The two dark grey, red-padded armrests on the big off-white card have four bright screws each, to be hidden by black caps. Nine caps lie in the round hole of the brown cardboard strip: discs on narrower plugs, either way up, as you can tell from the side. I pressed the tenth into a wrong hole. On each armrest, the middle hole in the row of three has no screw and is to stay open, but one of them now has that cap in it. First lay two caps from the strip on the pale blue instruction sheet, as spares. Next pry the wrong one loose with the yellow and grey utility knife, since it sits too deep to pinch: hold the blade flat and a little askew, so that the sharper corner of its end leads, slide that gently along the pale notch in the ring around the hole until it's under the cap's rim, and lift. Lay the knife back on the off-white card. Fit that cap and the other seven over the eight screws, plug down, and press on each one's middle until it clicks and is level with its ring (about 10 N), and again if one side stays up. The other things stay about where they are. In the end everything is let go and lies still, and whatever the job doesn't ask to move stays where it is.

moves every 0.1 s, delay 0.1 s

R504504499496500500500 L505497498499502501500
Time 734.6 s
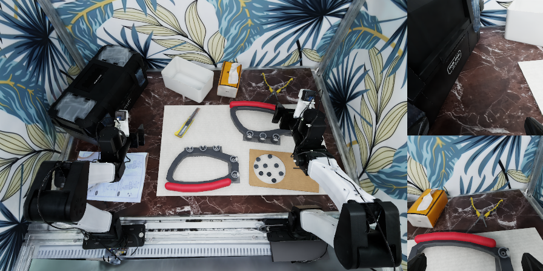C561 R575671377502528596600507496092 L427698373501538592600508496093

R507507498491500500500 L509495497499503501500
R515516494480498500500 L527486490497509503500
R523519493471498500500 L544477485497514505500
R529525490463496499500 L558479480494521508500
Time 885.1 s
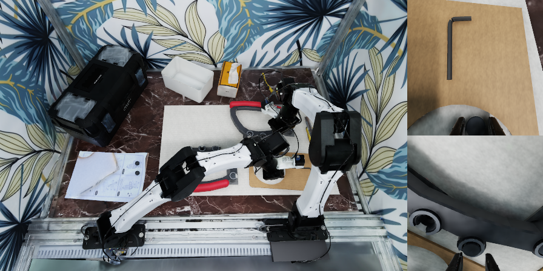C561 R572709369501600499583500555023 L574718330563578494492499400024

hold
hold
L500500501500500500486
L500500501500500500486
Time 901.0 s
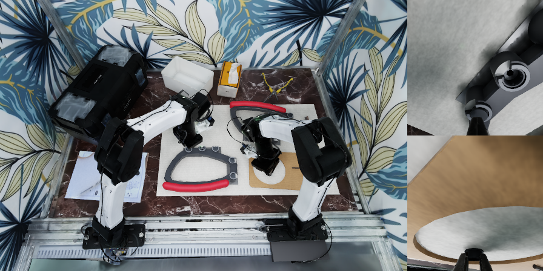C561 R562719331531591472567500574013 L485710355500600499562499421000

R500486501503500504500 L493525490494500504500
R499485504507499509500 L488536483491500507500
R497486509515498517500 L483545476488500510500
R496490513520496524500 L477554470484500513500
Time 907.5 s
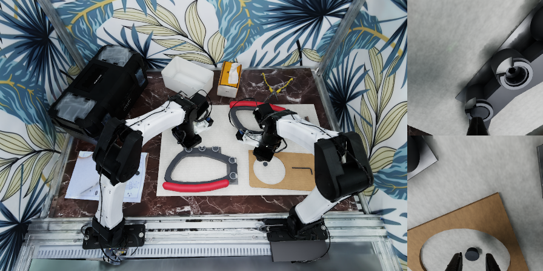C561 R553713345500600497547503588024 L484710354501600499562498422000

R519498487492503482500
R515498489495502487500
R511498491497501490500
R510498493498500492500
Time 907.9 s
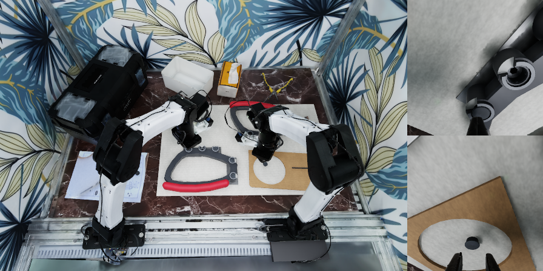C561 R556713343512599490550502586024 L484710354500600499562499422000

R508499494498500493500
R508499494498500494500
R506499495498500495500
R504499497498500496500
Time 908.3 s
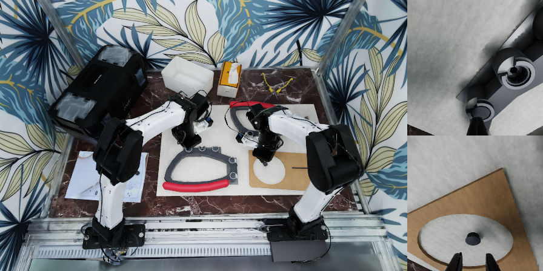C561 R557713342516598489551501586024 L483710354500600499562499422000

R502500498
hold
hold
hold
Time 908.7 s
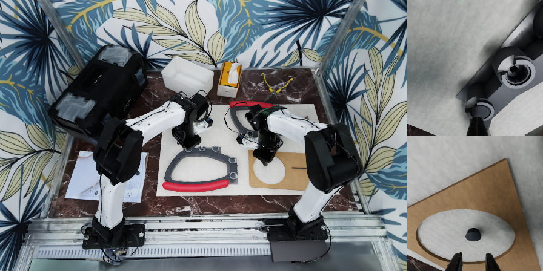C561 R558713341519597488551501586024 L483710354500600498562499422000

hold
R500501501503501504500 L503501500
R499501501506503507500 L504502499
R500503501511507512500 L504504499
R499502501515511518500 L503505500
R498501505520514522500 L502507500
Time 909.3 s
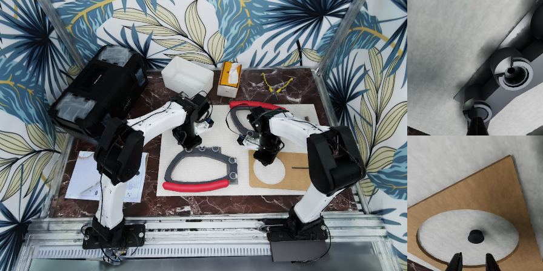C561 R559714340515598490553500585024 L484711354500600498562498421000

R494501509523515525500 L501509500500499500500
R491502511524516527500 L494525491495499504500
R490502514526516529500 L487542482490499508500
R489502516523513525500 L479555472485499512500
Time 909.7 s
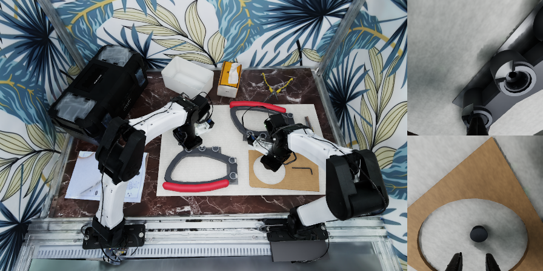C561 R561716337494600506566499575024 L484712354499600497562498421000

R489502518520510520500 L471569462480499516500
R488503519515505514500 L471568462481499516500
R491505518512503510500 L473564465482499514500
R493502515510501507500 L488529484493499506500
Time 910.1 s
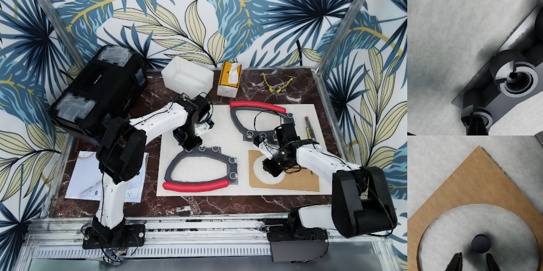C561 R560718338481596519574502568024 L484713354499600497562498421000

R495500512508501506500 L503495502503499498500
R496500509506501505500 L503491503503499498500
R497500507505501504500 L502488501
R498500505504501504500 L502483501
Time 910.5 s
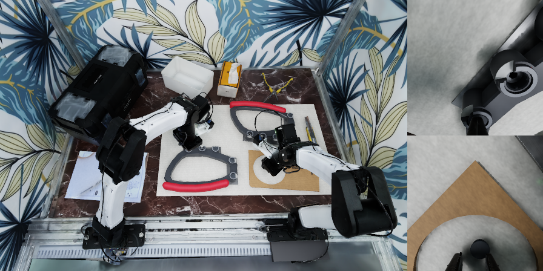C561 R559719340478595523574501567024 L484712354499600497562498421000

R498500505503501503500 L502478501
R498500504503500503500 L497474500502499498514
R498500503502500502500 L491471498502499498508
R499499502 L475474499504499495536
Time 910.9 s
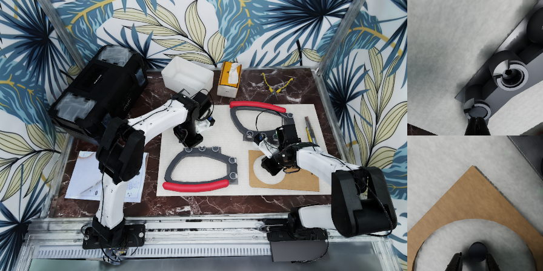C561 R558719341477594525574501567024 L485709354499600497562498421007

L463475501507499492529
L448480504509499489540
L446484509511500487538
L450488511512502486540
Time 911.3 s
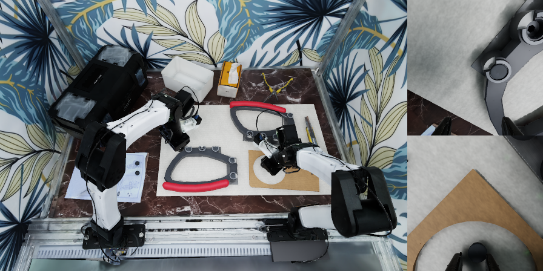C561 R558719341475593526574501567024 L471704353503600500564498424059

L454489511513504485524
L461489511513505486510
L466489510512506487500
L479489509511506489500
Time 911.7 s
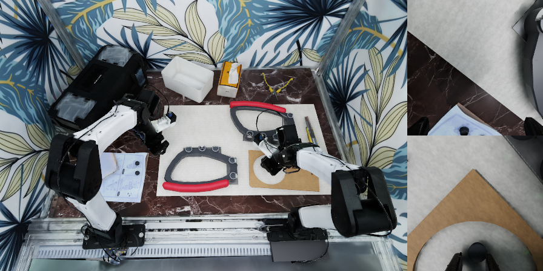C561 R558719341475593526574501567024 L452703354512599507566497425092

L488491507509506491500
L498492505507505493500
L503492503506504494500
L504492502505503495500
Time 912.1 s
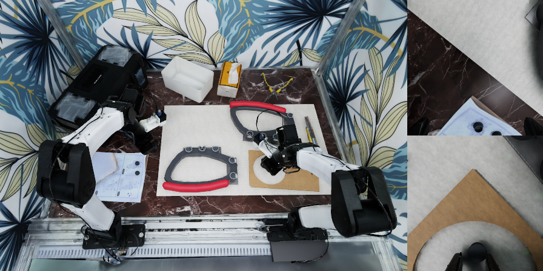C561 R558719341475593526574501567024 L447702355518598511563497423092

L503493501505502496500
L502493501505501496500
L502493501505500496500
L502493502504500497500
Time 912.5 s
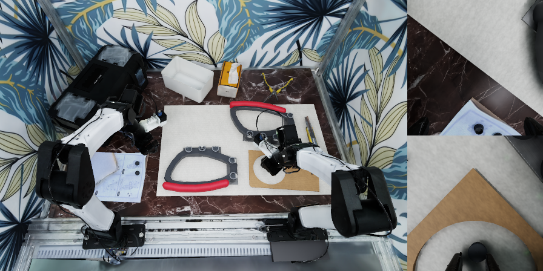C561 R558719341475594525574501567024 L447702355520597512562497422092

L502495503503500498500
L501499502
hold
hold
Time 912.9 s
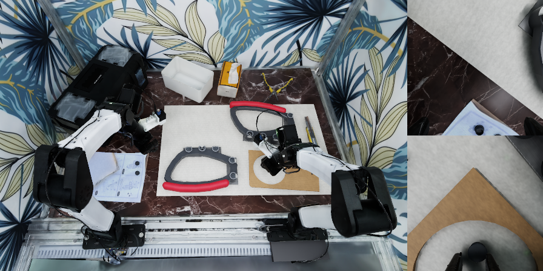C561 R558719341475594525574502567024 L448700355522596515562498421092

hold
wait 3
R499499504501500500506
R498498506501500500506
R496498508
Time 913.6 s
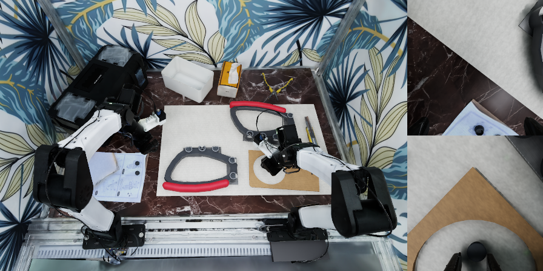C561 R558719341476594525575501567027 L448700355522596515562498422092

R495500508
R495503504
R496505501
R496505500
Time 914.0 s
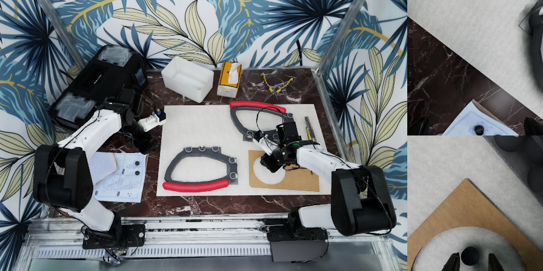C561 R558717343476593527575500566029 L448700355522596515562498422092

R496504500
R496505500
R497503501
R498501501
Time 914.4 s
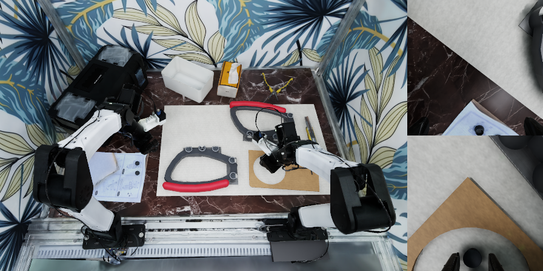C561 R557718343476594526575501566029 L448700355522596515562498422092

hold
hold
hold
hold
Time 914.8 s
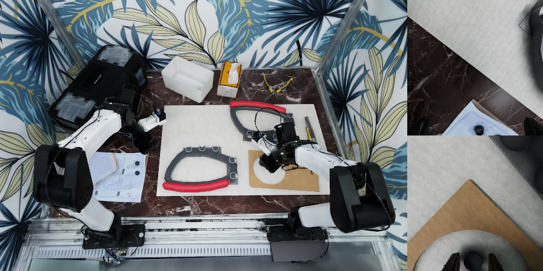C561 R557719343476593526575501566029 L448700355522596515562498422092

hold
R500500500500500500480
R500500500500500500480
R500500500500500500489
R500500500500500500494
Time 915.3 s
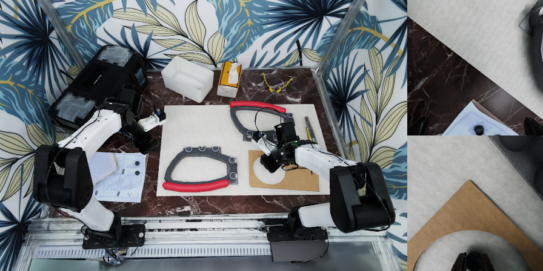C561 R557719343476593526575501566016 L448700355522596515562498422092

R500500500500500500494
R500500500500500500494
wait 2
R500496500
R500492500
R500486500
R500482499
R498474505
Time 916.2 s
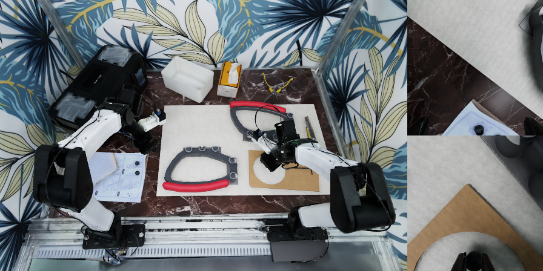C561 R557716345476593527575500566016 L448700355522596515562498422092

R495469511
R491466522
R489468528497500500490
R487486535494500499490
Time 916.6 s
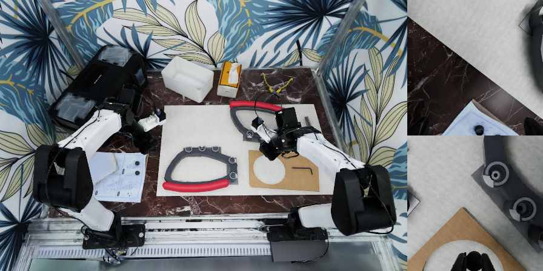C561 R554705353475592531574498567016 L448700355522596515562498422092

R486500539493501499504
R487512535494501499500
R489516530495501499490
R493512520497501499490
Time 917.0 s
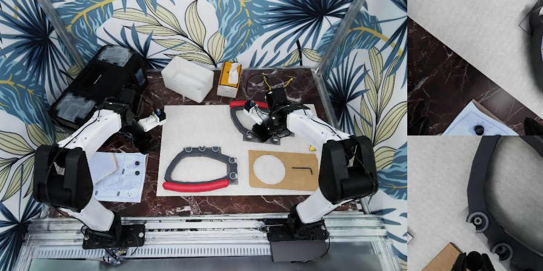C561 R549703367475593527574500567016 L448700355522596515562498422092

R495508516499501499504
R498504509
R500502504
R501502502500500500490
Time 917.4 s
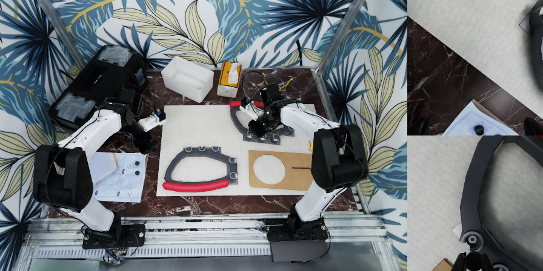C561 R547706372476593526575501567016 L447700355522596515562498422092

R501502501
R501502501500500500504
R501502501
R501502501499500500490
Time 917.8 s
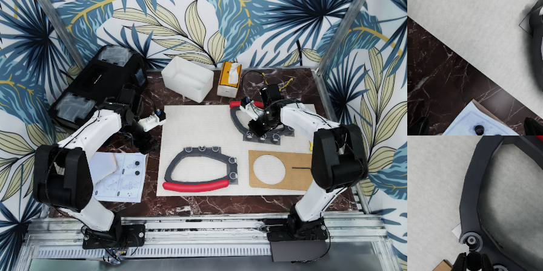C561 R547706372476593526575501567016 L447700355522596515562498422092

R501502500
R501501500500500500504
hold
R501499499500500500490
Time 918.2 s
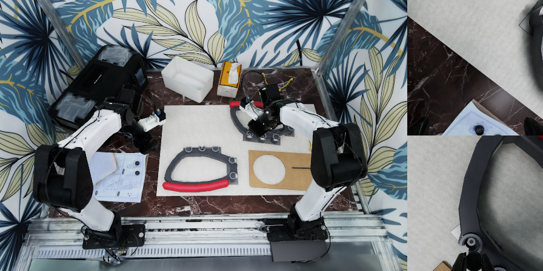C561 R547706372476594526575501567016 L447700355522596515562498422092

R497502500
R494505501500500500504
R495507501
R496509501500500500490
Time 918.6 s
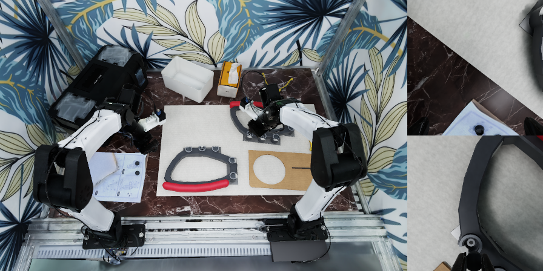C561 R546707372476593526575501567016 L447700355522596515562498422092

R497509500
R498509498499500500504
R499510497
R499510495498500500490
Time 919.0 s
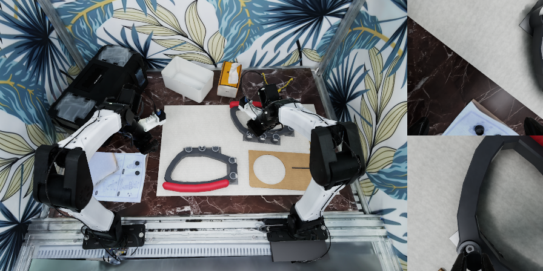C561 R546707374475593527575500567016 L447700355522596515562498422092

R499510495
R499511494498500499504
R499512493
R499513493497500499490
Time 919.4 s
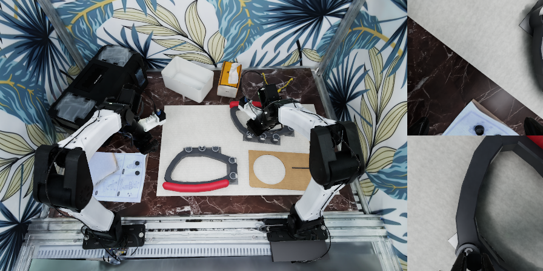C561 R546708374475593528575500567016 L447700355522596515562498422092

R499513493
R499512493498500499504
R499510493
R499509493498500500490
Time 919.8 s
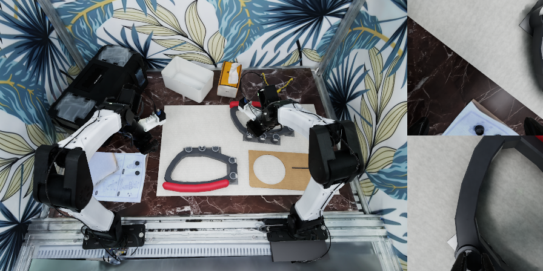C561 R546709374475593527574500567016 L447700355522596515562498422092

R499508494
R499508494498500500504
R499507494
R499504496498500500490
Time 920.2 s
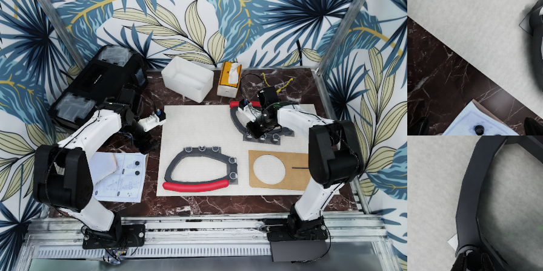C561 R546710373475593527575500567016 L447700355522596515562498422092

R499503497
R499503497499500500504
R499503497
R500503497499500500490
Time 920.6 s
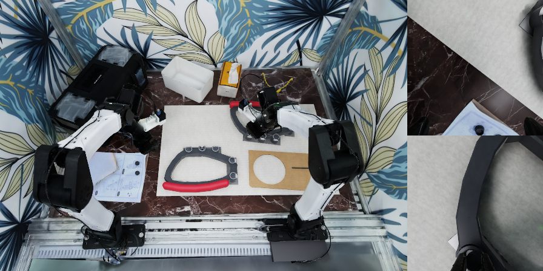C561 R546711373475593527575500566016 L447700355522596515562498422092

R500503497
R500503497498500499504
R500503496
R500503497499500499490
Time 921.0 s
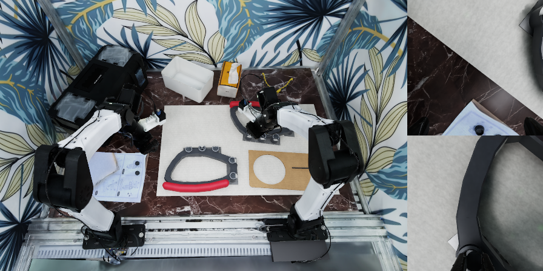C561 R545711373476593527575500566016 L447700355522596515562498422092

R500503497
R500503497498500500504
R500503496
R500503496498500500490
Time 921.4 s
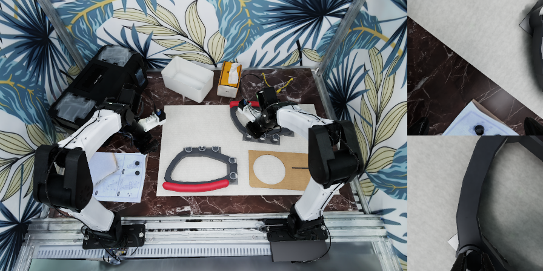C561 R545711373476593528575500566016 L447700355522596515562498422092

R500501497
R500498497498500500504
R499496497
R498494498499500500490
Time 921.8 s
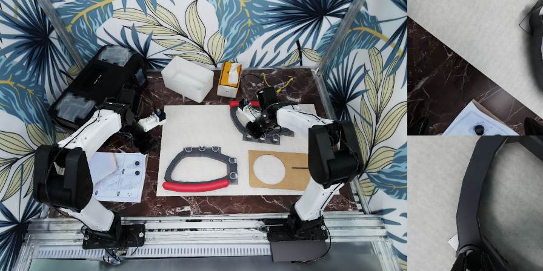C561 R545711373476593528575500566016 L447700355522596515562498422092

R498493499
R498494499499499500504
R498494499
R498494499499499500490
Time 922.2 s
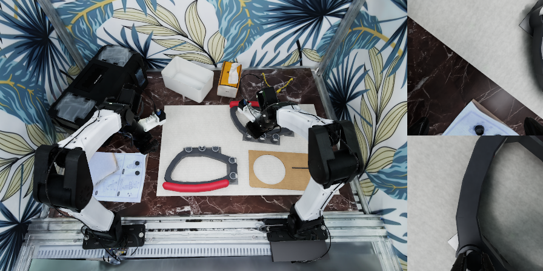C561 R545711373476593528575500566016 L447700355522596515562498422092

R498493499
R500492502501500501504
R500491505
R500491505502500501490
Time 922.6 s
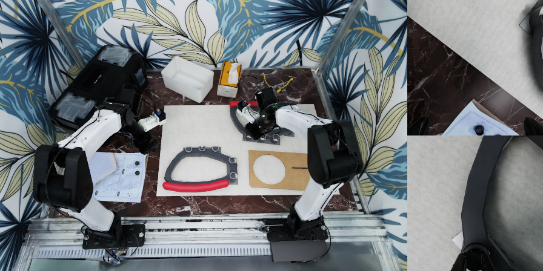C561 R545711372477594525575501567016 L447700355522596515562498422092

R500492505
R501493505502500501504
R501494505
R500495504502500501490
